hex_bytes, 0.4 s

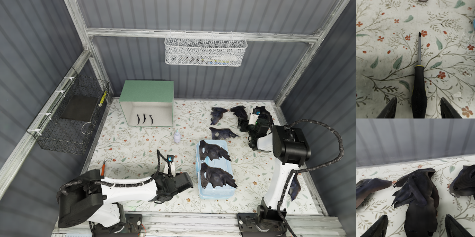R 412 821 650, -3 33 94, 99 13 -1, 68. L -30 815 301, 5 77 63, 100 -2 -6, 50. Camera 877, 1 78 62, 100 -1 0

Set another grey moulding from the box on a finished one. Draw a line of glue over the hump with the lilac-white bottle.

7C06F460A99A5CF6663E89BE8E18B245D766876732
